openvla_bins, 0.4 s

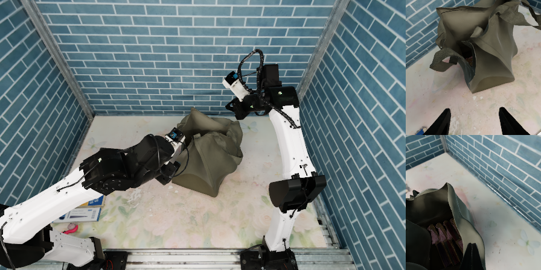R 94 -104 769, -60 0 80, 65 -59 49, 0. L -101 74 652, 30 -9 95, 80 57 -19, 58. Camera 880, 1 -64 -77

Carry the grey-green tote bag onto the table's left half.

125 128 128 127 127 126 0 131 129 127 128 128 129 159
